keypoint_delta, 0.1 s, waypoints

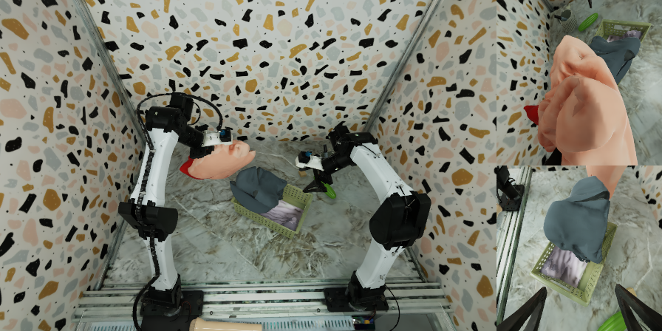R 207 661 481, -66 75 1, 2 1 100, 93. L -106 556 527, 54 78 30, 1 36 -93, 12. Camera 875, 0 77 64, 100 0 0

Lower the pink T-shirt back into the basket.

R501498500499500495501501504 L500503503500498509500506487
